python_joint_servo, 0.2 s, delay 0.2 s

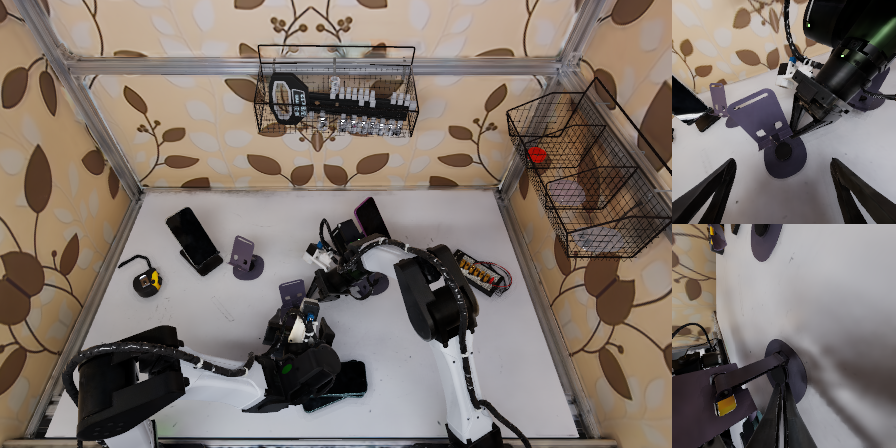R joints 26 129 87 -34 -48 4, 344 12 30, -20 75 -64, 40 -53 -75, 0. L joints -69 103 42 12 -63 -27, 267 24 84, 94 2 -35, -8 -96 -27, 92. Camera -113 -57 884, 63 0 -78, 0 -100 0
right.servo_j([0.459, 2.257, 1.522, -0.600, -0.833, 0.068])
right.gripper.move(0.000)
left.servo_j([-1.209, 1.801, 0.739, 0.217, -1.093, -0.478])
left.gripper.move(0.092)

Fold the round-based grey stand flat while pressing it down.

left.servo_j([-1.185, 1.950, 0.727, 0.625, -1.341, -0.501])
left.gripper.move(0.082)
